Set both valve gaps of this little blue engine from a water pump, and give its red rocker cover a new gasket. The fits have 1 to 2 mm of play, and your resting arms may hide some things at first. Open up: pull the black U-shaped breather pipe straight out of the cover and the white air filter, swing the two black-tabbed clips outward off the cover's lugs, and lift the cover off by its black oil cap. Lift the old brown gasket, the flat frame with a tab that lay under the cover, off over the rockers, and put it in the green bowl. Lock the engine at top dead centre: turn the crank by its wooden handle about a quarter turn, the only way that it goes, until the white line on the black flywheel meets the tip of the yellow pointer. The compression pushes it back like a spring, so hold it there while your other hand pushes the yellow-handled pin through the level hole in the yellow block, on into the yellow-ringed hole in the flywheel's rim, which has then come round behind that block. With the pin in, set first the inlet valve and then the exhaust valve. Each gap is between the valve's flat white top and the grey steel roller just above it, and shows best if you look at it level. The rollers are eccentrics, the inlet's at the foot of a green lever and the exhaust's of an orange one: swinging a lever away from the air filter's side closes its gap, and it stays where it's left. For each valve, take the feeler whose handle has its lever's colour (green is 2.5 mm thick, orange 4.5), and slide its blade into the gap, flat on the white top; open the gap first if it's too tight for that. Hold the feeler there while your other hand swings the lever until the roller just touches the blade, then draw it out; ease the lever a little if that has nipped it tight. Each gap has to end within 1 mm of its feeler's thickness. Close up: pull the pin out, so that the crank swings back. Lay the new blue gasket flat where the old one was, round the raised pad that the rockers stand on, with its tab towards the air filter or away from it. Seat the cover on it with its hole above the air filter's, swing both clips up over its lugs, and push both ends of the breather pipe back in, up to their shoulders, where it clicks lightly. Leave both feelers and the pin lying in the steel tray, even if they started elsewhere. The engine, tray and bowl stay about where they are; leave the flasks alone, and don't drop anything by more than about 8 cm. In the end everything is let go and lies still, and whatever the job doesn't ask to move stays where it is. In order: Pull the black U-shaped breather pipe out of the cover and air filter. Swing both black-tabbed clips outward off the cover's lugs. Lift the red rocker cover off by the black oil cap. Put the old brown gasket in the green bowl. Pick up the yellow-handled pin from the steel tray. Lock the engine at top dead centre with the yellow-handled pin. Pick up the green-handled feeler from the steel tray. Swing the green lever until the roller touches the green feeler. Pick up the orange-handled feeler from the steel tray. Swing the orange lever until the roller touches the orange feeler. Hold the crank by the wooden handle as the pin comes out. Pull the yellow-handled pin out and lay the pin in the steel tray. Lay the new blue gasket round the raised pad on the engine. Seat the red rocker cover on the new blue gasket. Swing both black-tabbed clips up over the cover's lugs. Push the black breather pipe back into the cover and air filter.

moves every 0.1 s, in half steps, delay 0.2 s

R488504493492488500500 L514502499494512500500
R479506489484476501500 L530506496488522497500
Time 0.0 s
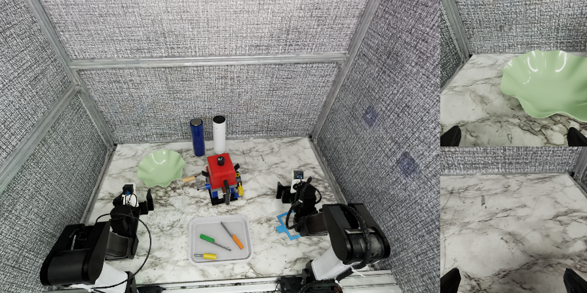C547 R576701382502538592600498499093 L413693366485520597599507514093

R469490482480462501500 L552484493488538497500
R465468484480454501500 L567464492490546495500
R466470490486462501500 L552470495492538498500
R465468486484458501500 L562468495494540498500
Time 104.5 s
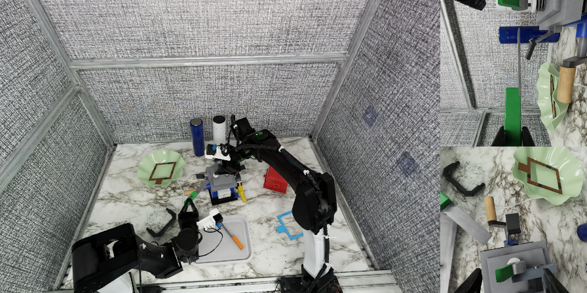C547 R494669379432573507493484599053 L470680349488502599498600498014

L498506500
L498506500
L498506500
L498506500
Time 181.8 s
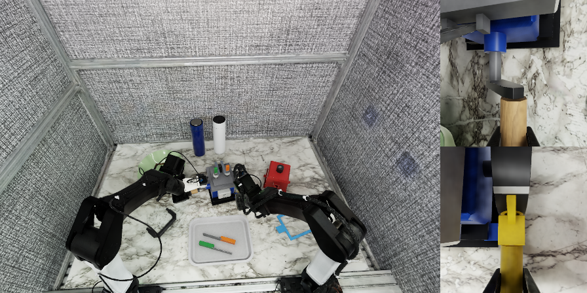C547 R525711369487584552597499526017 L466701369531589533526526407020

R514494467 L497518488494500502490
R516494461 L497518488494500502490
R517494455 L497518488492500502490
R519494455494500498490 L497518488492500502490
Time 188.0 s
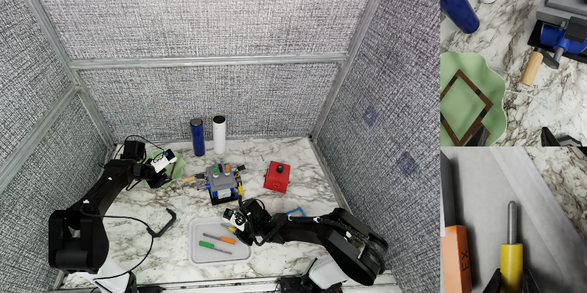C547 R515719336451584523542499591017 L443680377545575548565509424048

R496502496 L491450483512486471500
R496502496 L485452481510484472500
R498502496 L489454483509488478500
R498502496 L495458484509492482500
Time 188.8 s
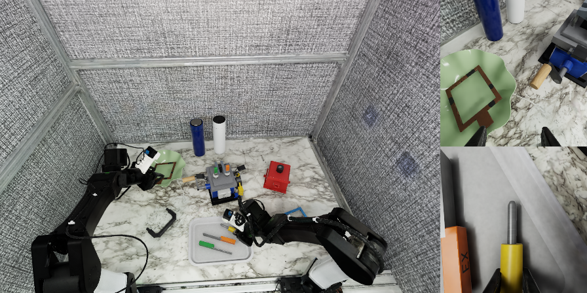C547 R514720336451584524541498591017 L437674374547564560578500438048

L495472478507496488500
L499474482507500490500
L503474486504502492500
L507476488504504494500
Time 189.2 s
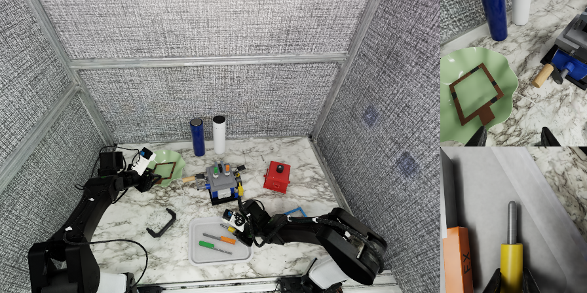C547 R514720336451584524542499591017 L435673373546562563581499442048

L507478488504504494500
L507478488504504496500
L507478488504504496500
L507482488504504496500
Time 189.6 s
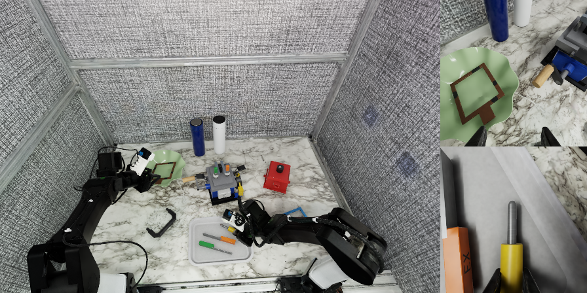C547 R514720336451584524542499591017 L435672373547561564581498442048

L505488490
L502498494
L502504496
L500506498
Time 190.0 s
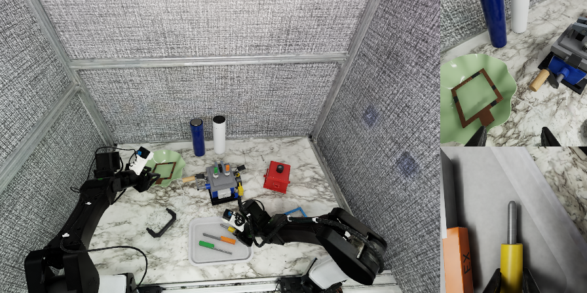C547 R514720336451584524542499591017 L435669372549558565580499440048

L500504498
hold
hold
hold
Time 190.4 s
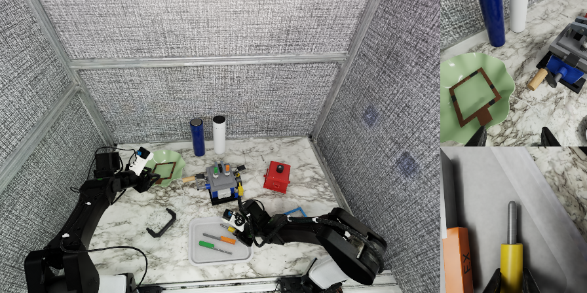C547 R514720336451584524542499591017 L436669371549559564580498440048

R502500500498500500514 L524510505502490504500
L546518509506480508500
R502498500498500500510 L568522502506480508500
R502496500 L570512502510482507500
R500494500 L562504505512482503500
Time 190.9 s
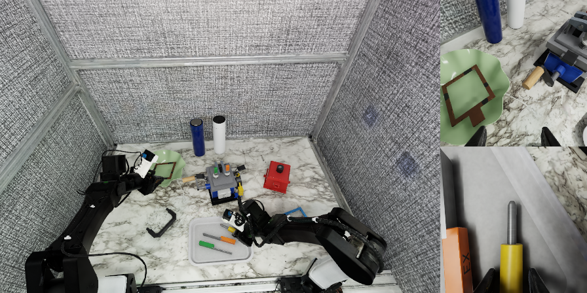C547 R514720336451584524542499591030 L444674369547562563581498441048

R502494500 L536498510512482503500
R502484500 L540502508510484501500
R502474500 L548506507510486501500
R502464498 L564512500510488501500
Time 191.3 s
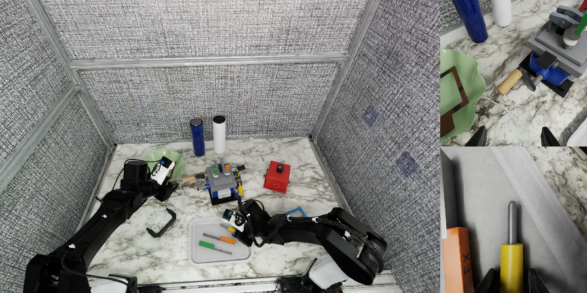C547 R514720335451584523542499591029 L454677367545562565582500443048

R500462502 L552506501508488500500
R498446506 L548504501508490500500
R498432508504500504500 L552506499508494500500
R500420506 L563518491504498500500
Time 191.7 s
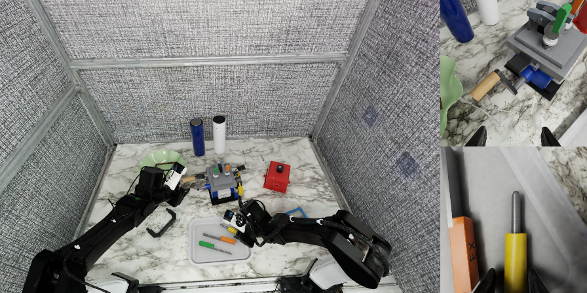C547 R516719334454586521542501591029 L465680364546562564582500442048

R507414512504500506500 L575522490502504502500
R517418515502500506500 L576522494502504502500
R525422517502500508500 L576518498502504504500
R517438513502496508500 L558506505
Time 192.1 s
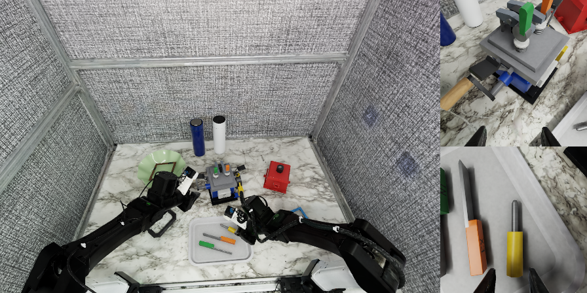C547 R517709335452585522543500590029 L477684359549563560578500437048

R525440521503498510500 L560500507506502500500
R536438534505500514500 L568496508508502500500
R545428549509504519500 L582500505506506500500
R528434538511498517500 L564496506506504500500
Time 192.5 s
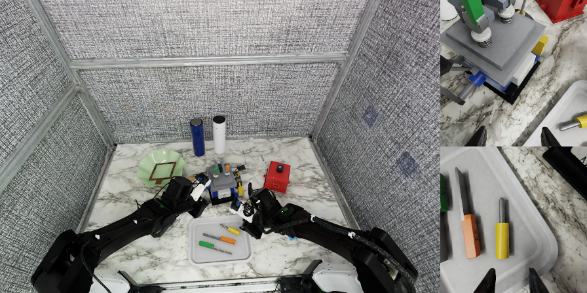C547 R524704338452585523547503588029 L487689356550566555574500433048

R522434535511496517500 L562498507506504500500
R526436539511498517500 L568500506506504500500
R537430550513502519500 L582506503504506502500
R530436544513500517500 L570504500504506502500
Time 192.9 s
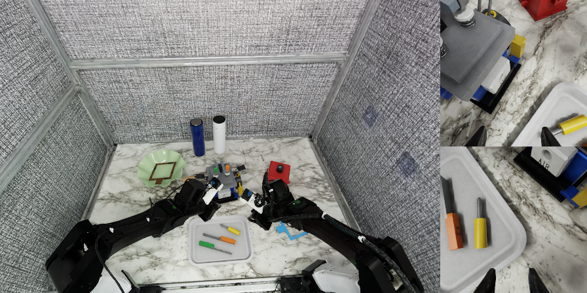C547 R531698345449582527551505586029 L497692353553568551569500428048

R528432542515500515500 L564508498504506502500
R532430546515500515500 L566512496502506504500
R539426554517504517500 L577522492500508508500
R532436546515502515500 L564518494500506506500
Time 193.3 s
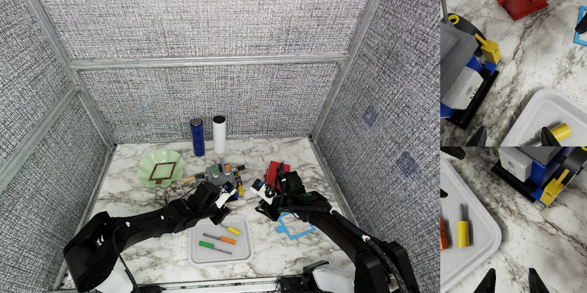C547 R538692352446578533557505582029 L507695350555570545564500423048

R530442542515500513500 L563520491500506508500
R535440546513502513500 L563522491500506508500
R543432556515504515500 L577526488500508508500
R535438548515504513500 L563524489500506508500
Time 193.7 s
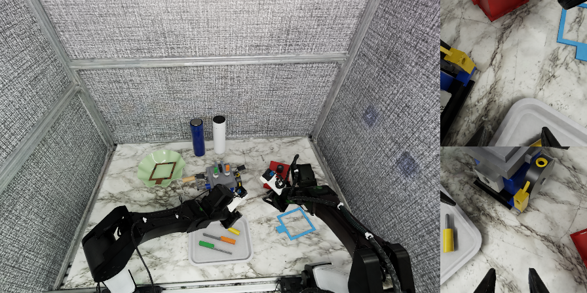C547 R545687359445573539562505578029 L518698347556573539558499419048

R534438544517502513500 L563524487500508508500
R537438546517504513500 L565524488500510508500
R545430557519506513500 L579528482500514508500
R537436548518504509500 L563526481500512508500
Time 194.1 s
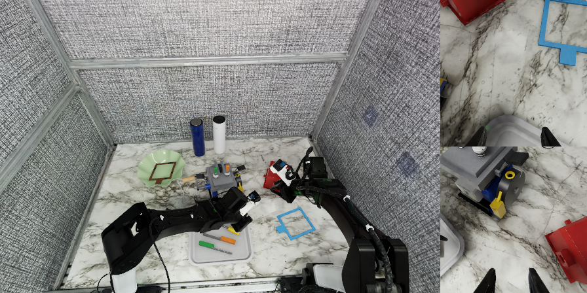C547 R553681367444569546567505574029 L529702344556575534552499415048

R534438546518502507500 L565530480499514510500
R537440548518504507500 L569532480499514510500
R543440554518506507500 L581534480497516510500
R534450540516504505500 L559530479497512510500
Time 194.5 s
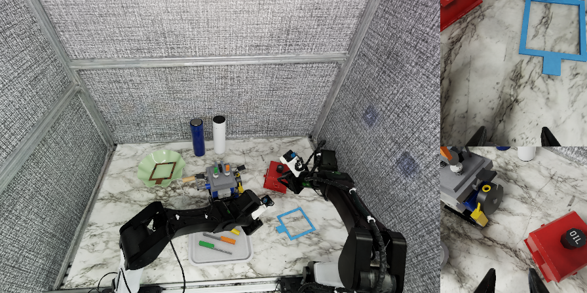C547 R560676375445565552571504570029 L539705342556577529546499411048

R515456525516498503500 L551528481499512510500
R501462512514496503500 L545524486500510508500
R497462510514494501500 L551522491502510506500
R497464510514494501500 L545524488502508506500
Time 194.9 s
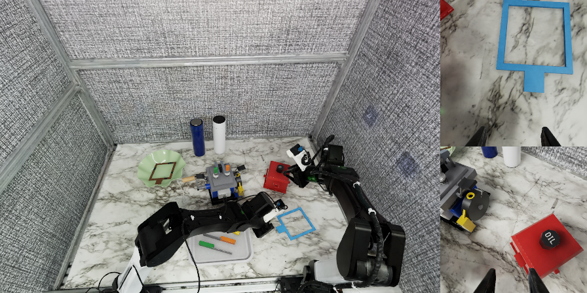C547 R565674379446564556574504567029 L548708339556579524541499409048

R497464510514496501500 L537524486502508506500
R499464510514496501500 L531522488502506506500
R497468510512496501500 L527520491502506504500
R498474506510496501500 L520518493
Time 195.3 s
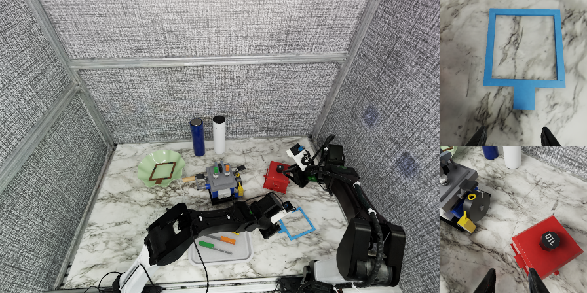C547 R565673379446562556574504568029 L554709338556580522538499407048

R500484502506498500500 L520516495502502502500
R500492500 L522512497502502500500
R502496498 L526508499504500496500
R502496498 L524508499
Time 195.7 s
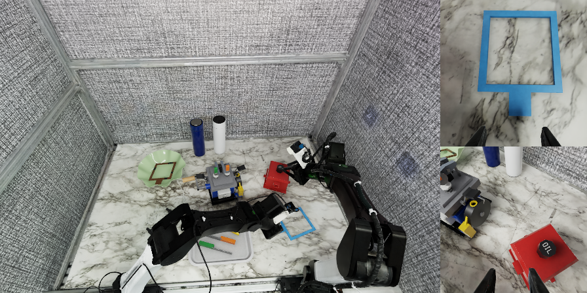C547 R564670380444560557572501569029 L556710338556580521537499407048

R502496500 L522508499
L520508499
L518508499
L518508501
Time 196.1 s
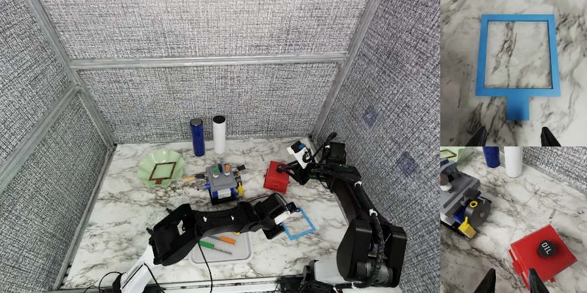C547 R565670380444560558572501569029 L557710338557580521536499407048

L518508501
L518508501
L514508501
L508504502
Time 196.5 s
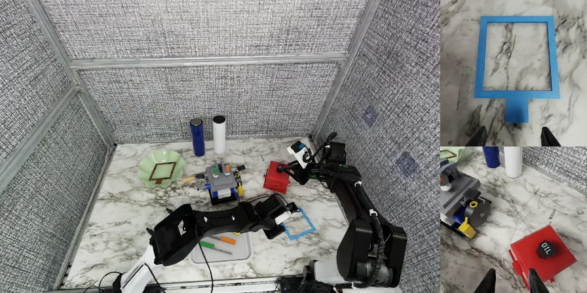C547 R565670380444560558572501569029 L558710338557579521536499407048

L504498504
L502496506
L500498506
hold
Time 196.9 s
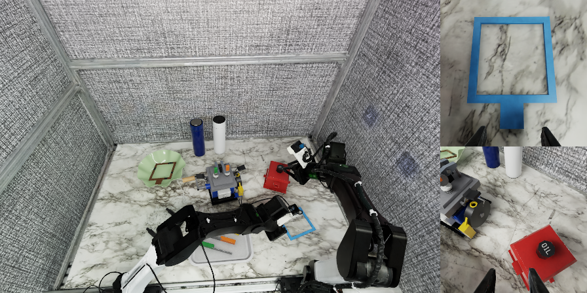C547 R565670380444560558572501569029 L560711337558579521536499407048

hold
hold
hold
L504514508502496496500
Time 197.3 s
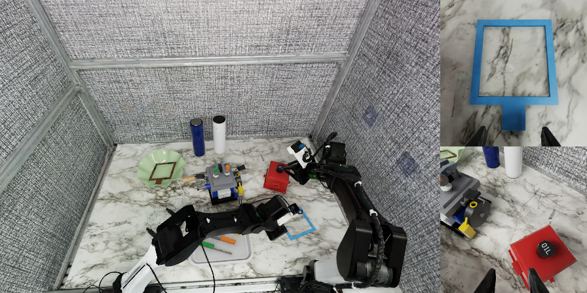C547 R565670380444560558572501569029 L560711337558579522536500407048

L509526515504492494500
L511532517504492494500
L507540512502494498500
L506536508
L504524504
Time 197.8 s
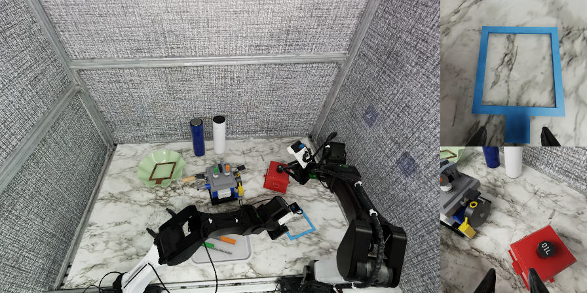C547 R565670380444560558572501569029 L562713340559576526539501408048

L504518500
L504512496500502500500
L504512494500504500500
L502516492498506502500
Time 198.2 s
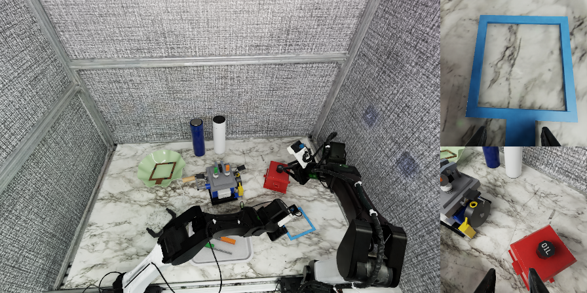C547 R565670380444560558572501569029 L562717340559577526540501408048

L503518490496506502500
L505514490498506502500
L502508492498506502500
L504504492
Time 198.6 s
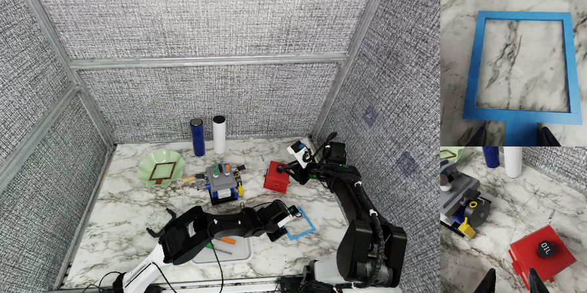C547 R565670380444560558572501569029 L562719340558577526540501408048

L502502492
L501504490
L499506490
L499506490
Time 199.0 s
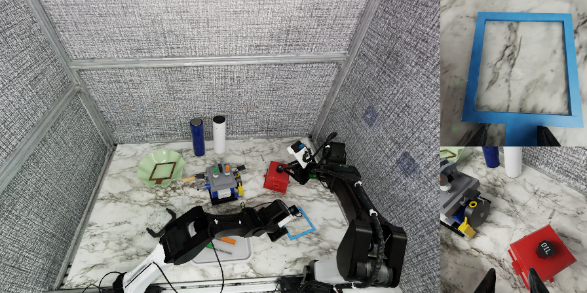C547 R565670380445560558572501569029 L563719340558577526539501408048

L498506492
L498506494
L498506496
L498504498
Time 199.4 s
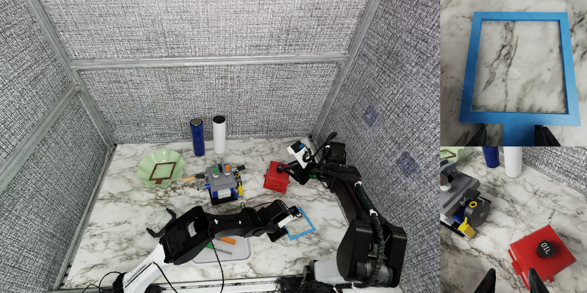C547 R565670380445560558572501569029 L563719340559577524538500407048

hold
hold
L500500498500500500460
L500500498500500500460
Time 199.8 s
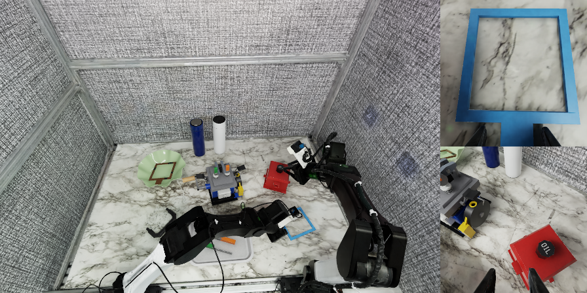C547 R565670380445560558572501569029 L563720339558578524537500407048

L498500500500500500472
L498500502500498500474
L498500502500498500474
L498500500500500500474
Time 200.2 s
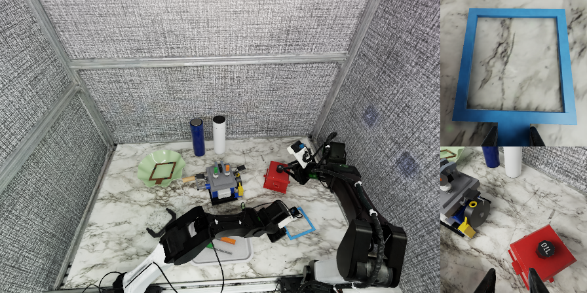C547 R565670380445560558572501569029 L563720339558578523537500407027

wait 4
L488474497498502504490
L478448493494504508490
L454416493494506508490
L432388492494506506490
L416364501
L407352513498500498490
